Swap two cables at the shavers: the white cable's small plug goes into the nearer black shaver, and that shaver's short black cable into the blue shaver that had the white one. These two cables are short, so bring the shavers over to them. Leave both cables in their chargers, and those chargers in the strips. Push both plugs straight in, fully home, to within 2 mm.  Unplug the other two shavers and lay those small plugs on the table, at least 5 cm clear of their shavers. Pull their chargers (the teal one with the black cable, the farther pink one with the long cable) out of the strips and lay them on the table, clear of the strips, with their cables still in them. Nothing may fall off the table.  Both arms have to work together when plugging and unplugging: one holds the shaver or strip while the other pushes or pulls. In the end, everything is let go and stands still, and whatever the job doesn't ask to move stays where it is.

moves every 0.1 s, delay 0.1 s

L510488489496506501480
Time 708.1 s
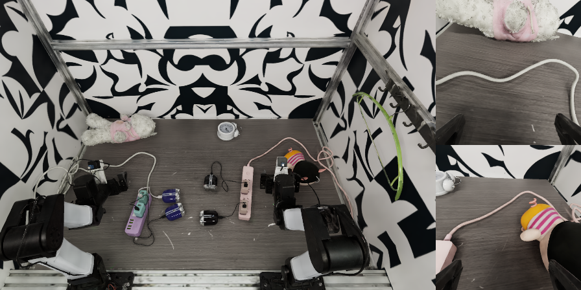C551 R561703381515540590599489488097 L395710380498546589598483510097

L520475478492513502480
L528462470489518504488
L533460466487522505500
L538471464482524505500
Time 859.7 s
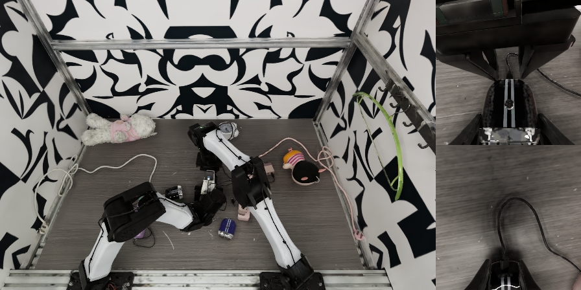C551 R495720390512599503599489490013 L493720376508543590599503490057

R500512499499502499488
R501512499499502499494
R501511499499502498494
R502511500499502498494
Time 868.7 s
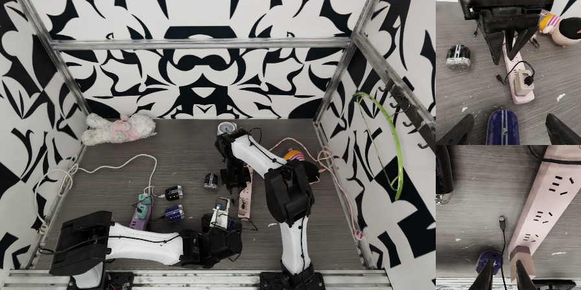C551 R517706358506598480599497512026 L510700331534553578594487468077

R496493503505493503500 L498521496499498504500
R497496502504494502500 L498521496499498504500
R497497503504495502500 L498521496500499505500
R496498503504495502500 L498519496500499505500
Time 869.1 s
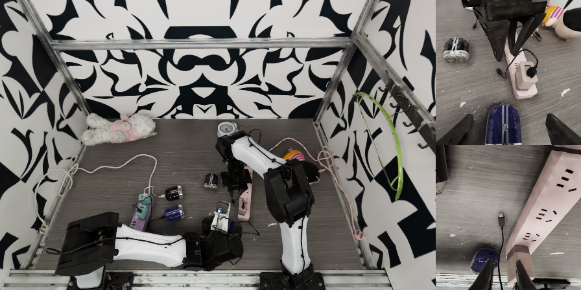C551 R518707357506597478599498516026 L510703331533554577594488469077

R496500503503495502500 L498518497500499505500
R496502503502495501500 L498517497500499505500
R495503503502495501500 L498517497500499504500
R495500504503496502500 L499514497500499504500
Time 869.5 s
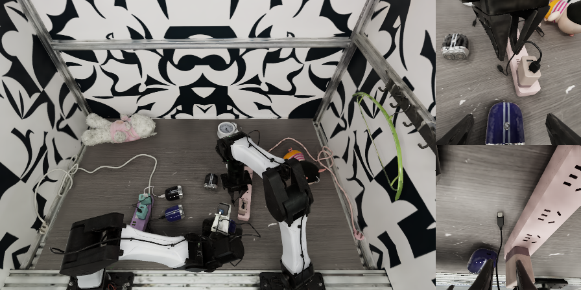C551 R518709356508597475598497519026 L510706331532555577594490469077

R495496505505496502500 L499512497500499503500
R494493506506497502500 L499510497
R494493506506497502500 L499509497
R494493506506497502500 L499509497
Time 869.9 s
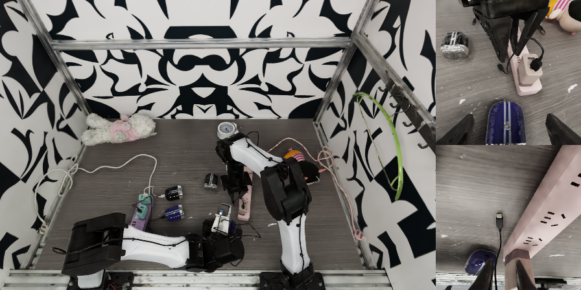C551 R518710355508596474598497519026 L510706331531556577594490469077

R494493506506497502500 L499509497
R495493506506498502500 L499508498
R496493507506499503500 L499504499
R497493507505499502500
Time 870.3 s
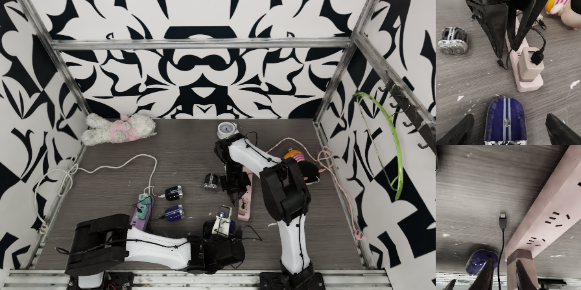C551 R517710355508597475598498521026 L510709330530557577595492469077

R499493505504499502500 L498498501
R500495504503500501500 L499498501
R500497503 L500498501
L501498501
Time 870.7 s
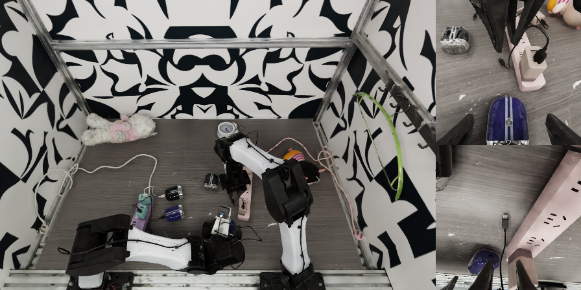C551 R516708356506598479598499522026 L509709330529556577595492469077

hold
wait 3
L499503496
L499505493
L499515493499500503500
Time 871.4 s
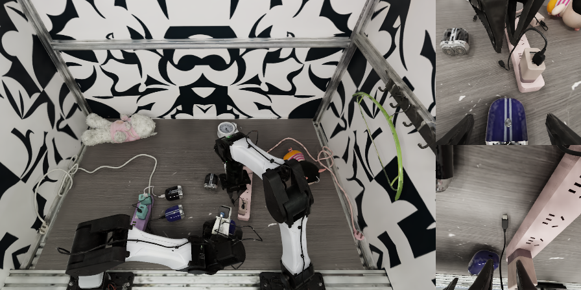C551 R517708357506598479598499522026 L510709329530556577595492469077

L498522496499500506500
L497523499499500506500
L498519500499500505500
L499513501500500503500
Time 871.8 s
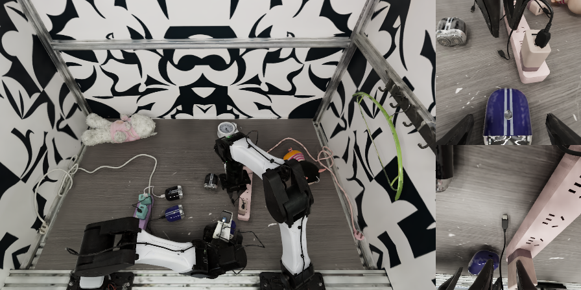C551 R517708357506598479598499522026 L509715328527558577595498469077

L500512501500500503500
L500511501
L501507501
L501506501500499501500
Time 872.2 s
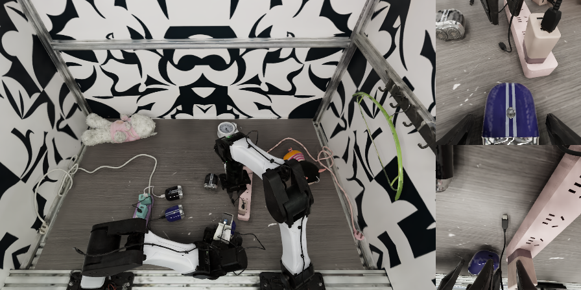C551 R517708357506598479598499522026 L509719328525559577595501469077

L501506501
L501508501500500501500
L499508501
L499505501
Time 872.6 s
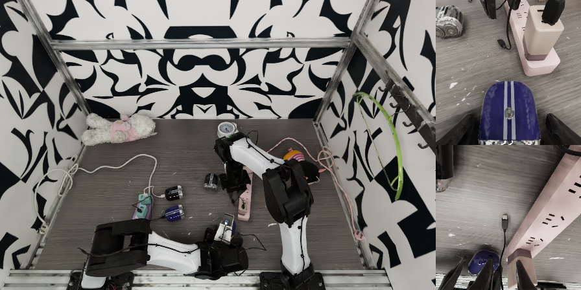C551 R517708357506598479598499522026 L509721328524560577595502469077

L500502501
hold
hold
R498505502505501502500 L500501501500500500460
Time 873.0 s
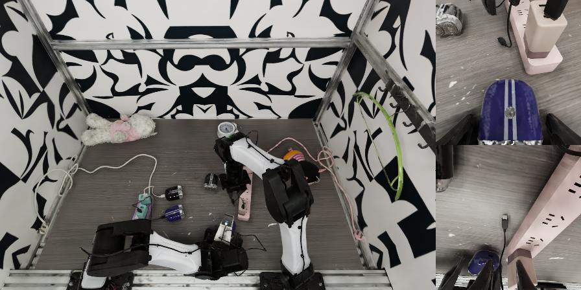C551 R517708357506598479598499522026 L509721328524560577595502469077

R497509504510503505500 L500501501500500500460
R497513506515504507500 L499502501500500500460
R494512510519505508500 L500502501500500500460
R493517512513504505500 L499501500500500500460
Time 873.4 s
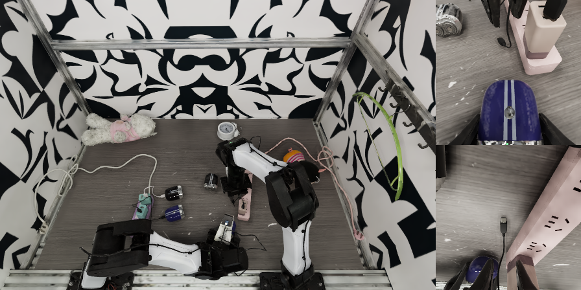C551 R517712355502599487598500519026 L510721328524560577595502469057

R492522511507503502500 L499501500500500501460
R493524507501502500500
R496528500497501498500
R499528496495500497500
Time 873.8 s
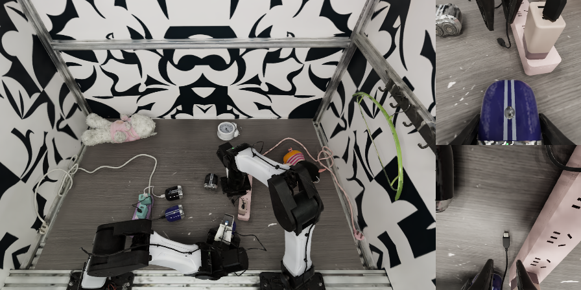C551 R516715359500600493599502516026 L510721328524559577595502469057

R500526494495500497500
R500522494495499497500
R500519494496499497500
R500518494496499497500
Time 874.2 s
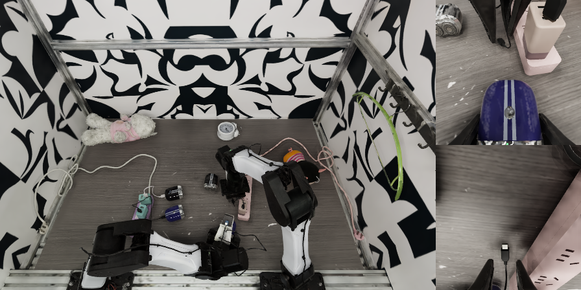C551 R516720358502599489599500516026 L510721328524559577595502469057

R499517495496499497500
R499518495496499497500
R500517495496500498500
R499513497497500498500
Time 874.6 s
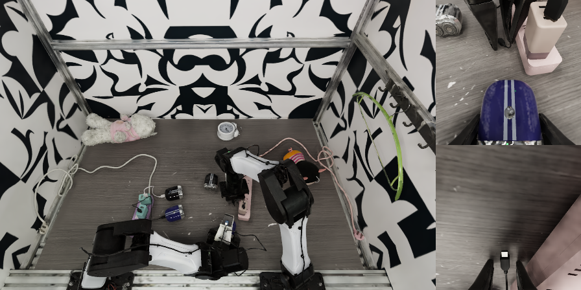C551 R516723357503599487599499516026 L510721328524559577595502469057

R500510497
R500509498
R500509498
R500509497
R500509498
R500509498
R500509498
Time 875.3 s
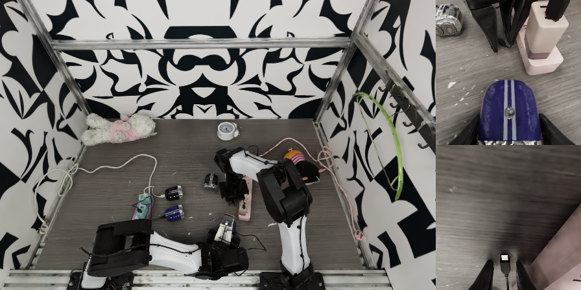C551 R516723357504599486599499516026 L510721328524559577595502469057

R500509498
R500509498
R500509498
R500509498
R500509498
R500503498 L499489500499500497490
R499497499 L499477500499500494490
R499498499 L493471501495498494490
R499498499 L487465502490496493490
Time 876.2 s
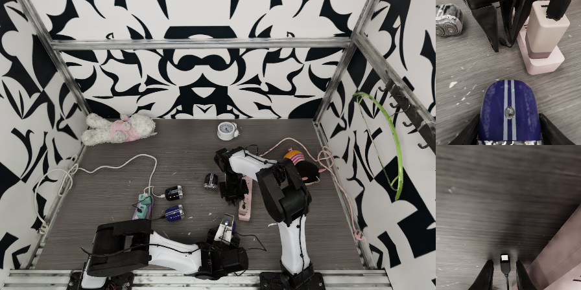C551 R516723357504599485599498516026 L508721328522561576595504469057

R500500499 L485463505486494492490
R500501499 L483465507484492491490
R500502499 L483470505483492492490
R499504499 L485471503482493492490
